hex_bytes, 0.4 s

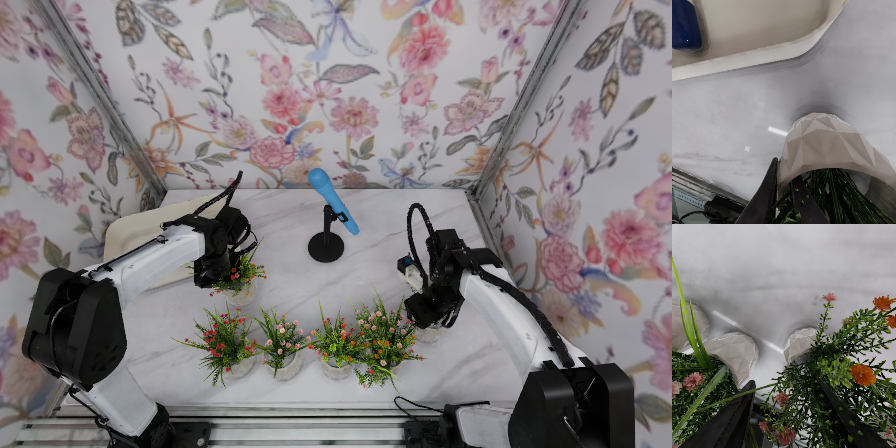R 200 678 294, -13 99 8, 85 7 51, 60. L -294 698 385, -21 97 11, 95 18 26, 12. Camera 794, 0 77 64, 100 0 0

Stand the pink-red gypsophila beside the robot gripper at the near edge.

7F18168FE88F6A98295AB4B83A681880180E7F7FFF
